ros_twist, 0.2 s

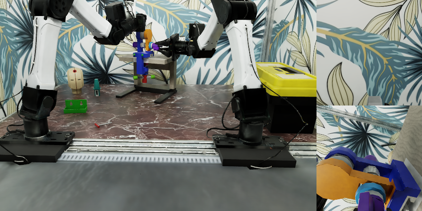R 476 -27 239, 41 91 1, 23 -9 -97, 25. L 497 44 356, 89 -38 27, -40 -92 0, 28. Camera -658 -73 354, 95 4 -32, 4 -100 0

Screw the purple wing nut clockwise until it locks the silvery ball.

right_twist: {linear: {x: 0.007, y: -0.001, z: 0.000}, angular: {x: 0.04, y: 0.10, z: -0.02}}
right_gripper: {position: 0.000}
left_twist: {linear: {x: 0.000, y: 0.000, z: 0.000}, angular: {x: 0.00, y: 0.00, z: 0.00}}
left_gripper: {position: 0.029}
